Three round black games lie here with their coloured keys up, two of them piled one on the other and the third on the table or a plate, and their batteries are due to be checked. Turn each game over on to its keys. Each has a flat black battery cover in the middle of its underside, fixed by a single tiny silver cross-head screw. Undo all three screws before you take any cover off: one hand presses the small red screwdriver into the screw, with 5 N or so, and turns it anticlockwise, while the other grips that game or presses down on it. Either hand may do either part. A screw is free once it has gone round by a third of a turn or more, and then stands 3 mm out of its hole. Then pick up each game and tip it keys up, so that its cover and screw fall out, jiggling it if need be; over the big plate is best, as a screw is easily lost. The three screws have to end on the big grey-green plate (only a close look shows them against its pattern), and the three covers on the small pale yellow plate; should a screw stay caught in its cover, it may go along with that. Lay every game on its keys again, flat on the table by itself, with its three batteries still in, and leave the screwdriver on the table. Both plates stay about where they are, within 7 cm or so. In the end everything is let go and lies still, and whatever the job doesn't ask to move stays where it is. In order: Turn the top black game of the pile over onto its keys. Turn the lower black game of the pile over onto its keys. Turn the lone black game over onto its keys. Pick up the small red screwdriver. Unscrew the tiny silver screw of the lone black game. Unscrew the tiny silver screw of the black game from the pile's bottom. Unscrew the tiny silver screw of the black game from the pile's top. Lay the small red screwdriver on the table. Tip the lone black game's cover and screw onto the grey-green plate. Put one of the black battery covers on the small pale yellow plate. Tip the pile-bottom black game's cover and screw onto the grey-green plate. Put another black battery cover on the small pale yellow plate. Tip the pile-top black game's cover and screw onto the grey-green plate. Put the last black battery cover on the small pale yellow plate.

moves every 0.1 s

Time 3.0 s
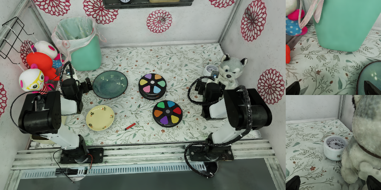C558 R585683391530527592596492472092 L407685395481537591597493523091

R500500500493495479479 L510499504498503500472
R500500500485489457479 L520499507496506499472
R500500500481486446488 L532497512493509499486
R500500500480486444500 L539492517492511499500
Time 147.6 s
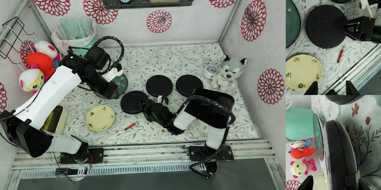C558 R495694364438535570527593476055 L463654350533594510579478443040

R498510499
R498508499
R498508498
R499508498
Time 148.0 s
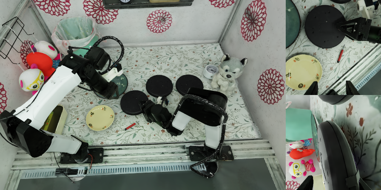C558 R495697364438535570526594477055 L463654350533594510579478443040

R499506497
R499504497
R504503492
R509503487
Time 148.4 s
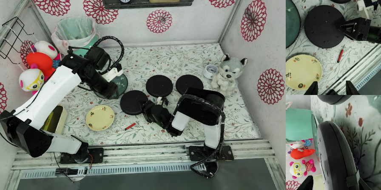C558 R495698364438534570525594477055 L463654350533594510579478443040

R516504480498499499500
R519501476
R516493476497499499500
R513487479497499500500
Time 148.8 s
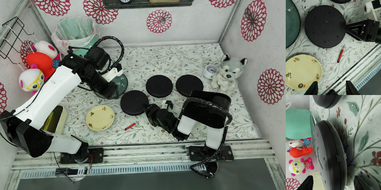C558 R501696358438534570526594478055 L463654350533594510579478443040

R510481485496500499500
R511486486494500497500
R512494487493499492500
R512500488493498489500
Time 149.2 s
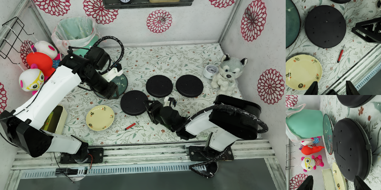C558 R503684356437530571522595480055 L463654350533594510579478443040

R511499492494496485500 L504510497501503501500
R509494496496495483500 L509519493503505502500
R507491499497493482500 L514529490505508503500
R507495501498492481500 L519530490508510503500
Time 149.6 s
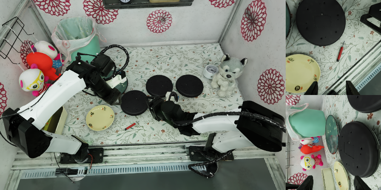C558 R504674357438533571529594482055 L466663346530595505576479438040

R508500500497491480500 L520528494511510502500
R507500499497490480500 L520528497512510502500
R506494499498489481500 L521529498512509502500
R505489500499489482500 L522529498513509501500
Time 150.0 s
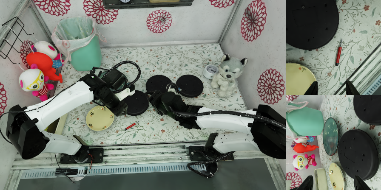C558 R505668360439541568543589486055 L471676341526596506567486428040

R504496497498490485500 L517518502511506500500
R505493497498489485500 L518519503511505499500
R506489499498488483500 L520521502511506499500
R506481502499488484500 L520527499510507501500
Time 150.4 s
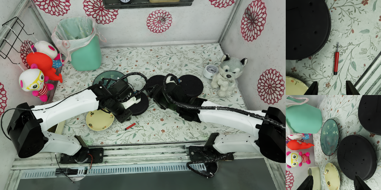C558 R506664363440546566554584490055 L475683339526596510562491422040

R505478501499488486500 L518522500509505501500
R505486497498488486500 L515514505509503499500
R505493495497489487500 L512507506508501498500
R504496494497490488500 L509505506507501498500
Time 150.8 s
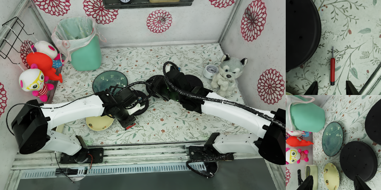C558 R506653366440550563563578498055 L479691337525596513556496417040

R504499494496491490500 L508504504505501499500
R502503494496493493500 L506503504504500500500
R501505494495494494500 L504500504503500500500
R500504495495494494500 L503499504503499500500
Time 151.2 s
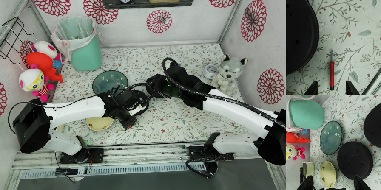C558 R507651366441553560568574501055 L480692337526596514555497417040

R500500496496494495500 L502498504503499500500
R500497497497494496500 L502498504503499500500
R500498496497494496500 L501498503
R500501496496495496500 L501498502
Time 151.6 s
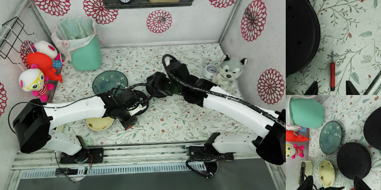C558 R507648367440555559570572504055 L480692337525596515556499417040

R499503495496496497500 L501499502
R499506495496497498500
R499506494496497498500
R498506495496497499500
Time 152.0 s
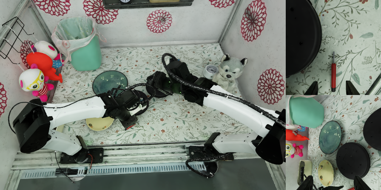C558 R507648367441556558571571505055 L481692338525595517556500417040

R498505495495497499500
R499504496496498499500
R499502497
hold
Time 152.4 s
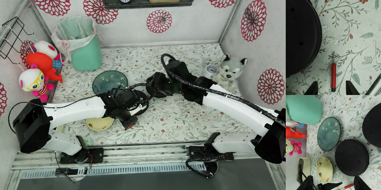C558 R507649366440558555572570504055 L481692338525595517556500417040

hold
hold
hold
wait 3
L500508498500500499492
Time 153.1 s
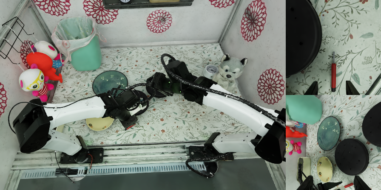C558 R507649366440559555572570504055 L481692338525595517556500417038

L499517497500501499492
L498517497500501500495
L499518498
L502516500
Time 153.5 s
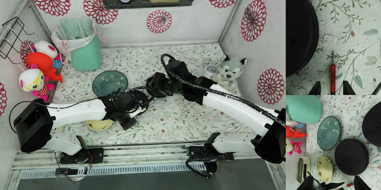C558 R507649366440559554572570504055 L480697337525595517556500417032

L501516500
L500515500
L501512501
L501511500
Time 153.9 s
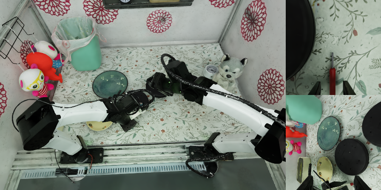C558 R507649366440559554572570503055 L480701337526595517555500417032

L500509500
L500509500
L499510500
L499512499
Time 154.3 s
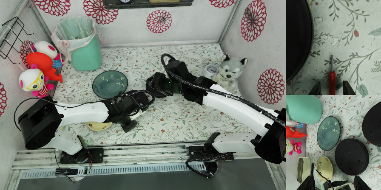C558 R507649366440559554572570503055 L480703337526595517555500417032

L498510499
L499507500
L499504500
L498504500
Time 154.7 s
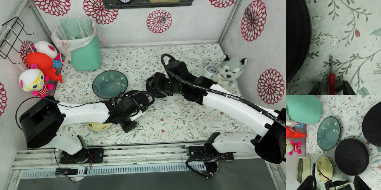C558 R507649366440559555572570503055 L480704337527595517555500417032

L498504499
L497504499
L497504499
L498502499
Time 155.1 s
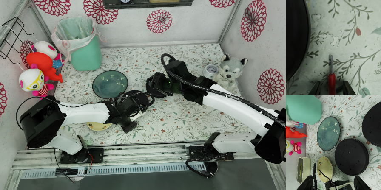C558 R507649366440559555572570503055 L480705336526595517555500417032

hold
hold
hold
L500501500500500500468
L500502500500500500468
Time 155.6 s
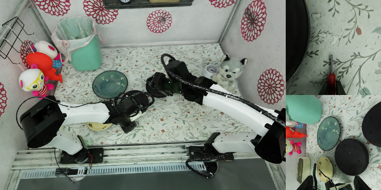C558 R507649366440559555572570503055 L480705336526595517555500417011

L500502500500500500488
L499502500500500500491
L499502500499500500491
L499502500499500500491
L499502499
L500502499
L499502499
L499502499
L499498498
L500494498
L499490498
L499486498
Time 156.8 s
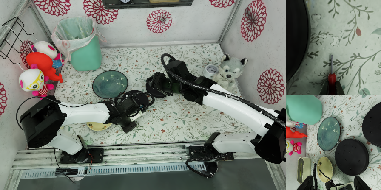C558 R507649366440559555571570503055 L480705336526595517555500417009

L500482498
L501478500
L504469501
L505462502
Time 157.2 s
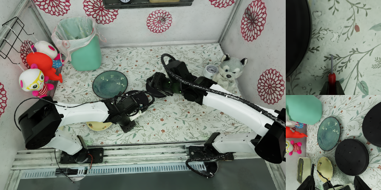C558 R507649366440559555571570503055 L479702336524596516555500417009

L504458503501498497491
L501458503499496497491
L496465506497489497491
L493471510495482496491
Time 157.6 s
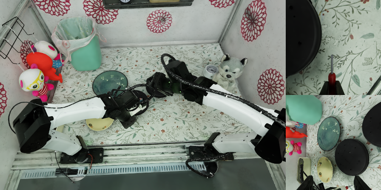C558 R507649366440559555571570503055 L480692338525595517559499419009

L492476513494477494491
L493477514493475493492
L494476516493473491492
L496475517494473490492
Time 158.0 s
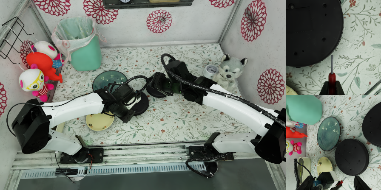C558 R507649366440559555571570503055 L477690342524595517577492437009

L497476517494473490492
L498476516494473490491
L499475517493472489491
L499475518493472489491
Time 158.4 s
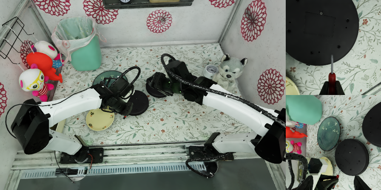C558 R507649366440559555571570503055 L476686347527595518590482460009

L500476518493472490491
L501477518492473490491
L502478518491473490491
L503478518491473490491
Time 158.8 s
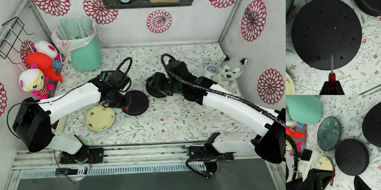C558 R507649366440559555571570503055 L476682353529594520595473487009

L504478518491473490491
L505477517491473489491
L506476518491473489491
L508476518490473489491
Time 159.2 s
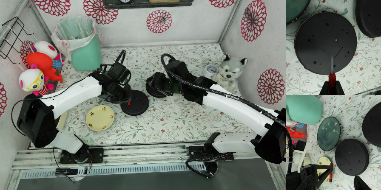C558 R507649366440559555571570503055 L478678358532593520593465514009

L510475518490473489491
L511476517489473488491
L511476516489473488491
L512476515488474488491
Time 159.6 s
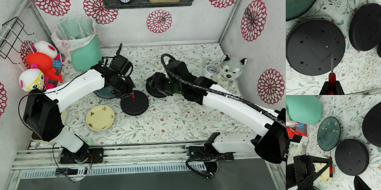C558 R507649366440559555571570503055 L482673364536591520582459539009

L515476514488474488491
L517476513487474488491
L518477512487475488491
L518479509487477489491
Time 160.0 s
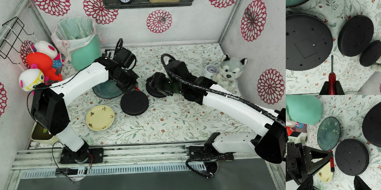C558 R507649366440559555571570503055 L488668370540589520565457562009

L515482505489482491491
L512484503490484492491
L510484502491487494491
L510484502492489494491
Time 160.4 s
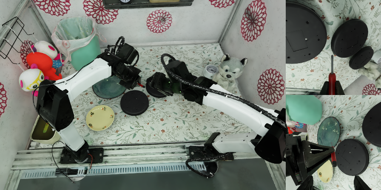C558 R507649366440559555571570503055 L492666372542588520552459575009

L510485501493490495491
L508487499494492496491
L508487498495493496491
L508487499495493496491
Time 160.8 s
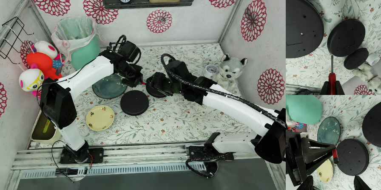C558 R507649366440559555571570503055 L494665374543588519544461581009

L507487499495494496491
L506488499496496496491
L503489498497497497491
L502490497498499498491
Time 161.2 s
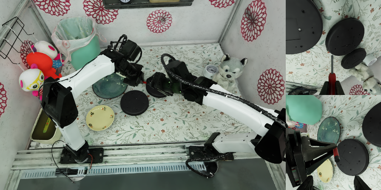C558 R507649366440559555571570503055 L495664374544588518540462584009

L501490497
L501490498
L501490498
L501492498
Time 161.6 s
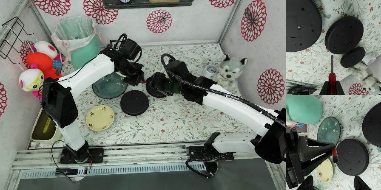C558 R507649366440559555571570503055 L496662374545587518539462584009

L500496498
L500498498
hold
L500498500
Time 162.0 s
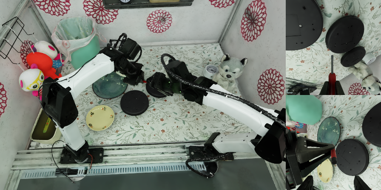C558 R507649366440559555571570503055 L496662373545587517539463584009

hold
hold
R498502508500500501481
R496504516500500501481
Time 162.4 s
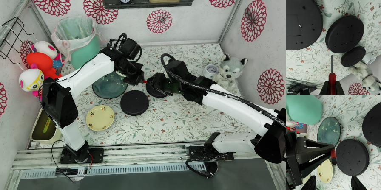C558 R507650367440559555572570503042 L496662373545587517539463584009

R495504515500500501490
R492504513
R490502509502498501500
R489502509502498501500
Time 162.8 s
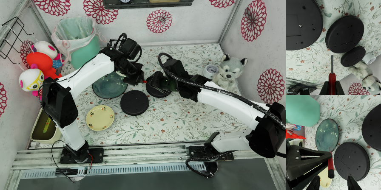C558 R506653370441560555572570501037 L496662373545587517539463584009

R491501507
R492500506
R493499506502498502500
R492500506502498501500
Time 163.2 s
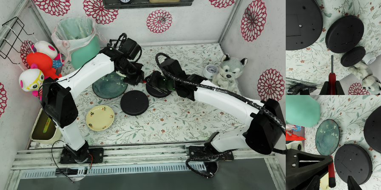C558 R503654373441559555572570501037 L496662373545587517539463584009

R492502506
R492503506
R494501504
R495498502
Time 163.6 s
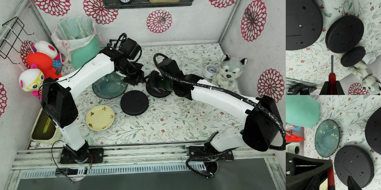C558 R502656374441559555572570501037 L496662373545587517539463584009

R497496501
R497497501
R498497500
R498498500
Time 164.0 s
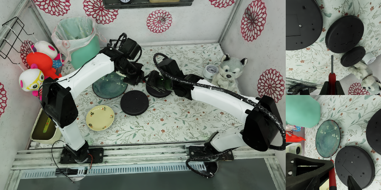C558 R502656374441559555571570502037 L496662373545587517539463584009

R498498500
R498499500
hold
hold
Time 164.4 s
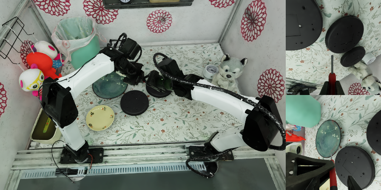C558 R501655374441559555572570503037 L496662374545587518539463584009

R497501500
R495503500
R493505500
R494505501
R494503500 L502499499
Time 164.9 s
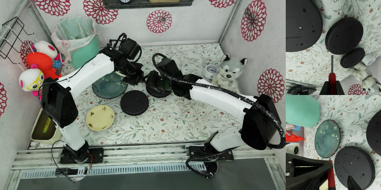C558 R501657375441559555572569503037 L495662374544588518539463584009

R495501499 L502499498
R495500498 L503499498
R495500498 L503499498
R495500498 L503499498
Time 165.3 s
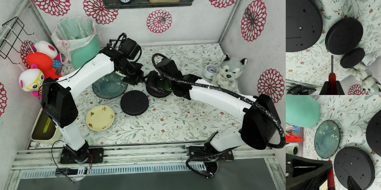C558 R501657375442559556573569503037 L495662374544588518539463584009

R496500499 L502499498
R496500499 L502499498
R496500499 L503499498
R497500499 L503499498
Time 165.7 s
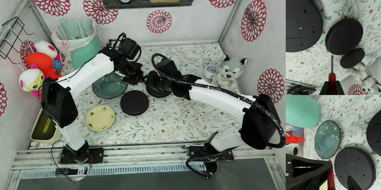C558 R501657375442559556572569502037 L495662374544588518539463584009

R498500499 L503499498
R498500499 L504499498
R498500499500499502463 L504499498
R498500499500499501463 L504499498
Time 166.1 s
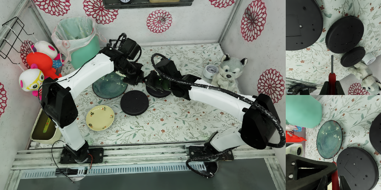C558 R500656375441558556571570503013 L495662373545587517539463584009

R501503499499500500485
R501502499499500500492
R501502499499500500492
R501502499499499500492
R501502499
R501502499
R501502499
R501502499
R501502499
R501502499
R501502499
R501502499
R501502499 L502500501501500500519
R501502499 L502500501501500500519
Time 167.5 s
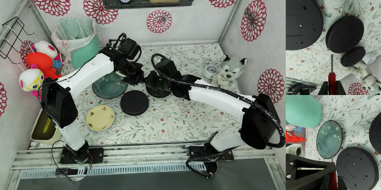C558 R499656375440557556571570503009 L496661373546587517539463584019

R501502499 L501500501501500500515
R503503499 L499501502
R503503499 L499501502
R503503499 L499501502
R503503499 L493491500
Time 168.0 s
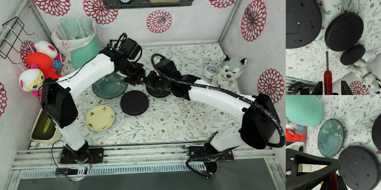C558 R498656375438557554570571504009 L497661373547587517540462584026

R504503500 L485482498
R505503501 L475477493504497504500
R505503501500502498492 L469474488507496505500
R509499496499503498492 L468492485512494507500
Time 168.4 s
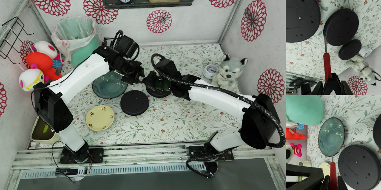C558 R498656374438557554570572505009 L495654370549585520539458582026

R513495491497503498492 L469516485515492510500
R511496492491506498492 L473535488518490511500
R507496494485509498492 L479536496522488509500
R501499498481512498492 L481529503526486506500
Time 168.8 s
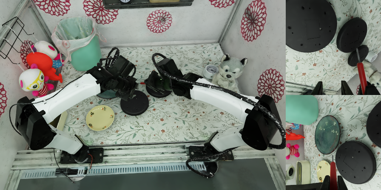C558 R500655373441563551571570496009 L487665358541585534541450576026

R498504501478514498492 L482522506529485502500
R498512500476516496492 L482520507530484499500
R499515497475516495492 L481520506530483497500
R498513496476517495492 L482519506529482494500
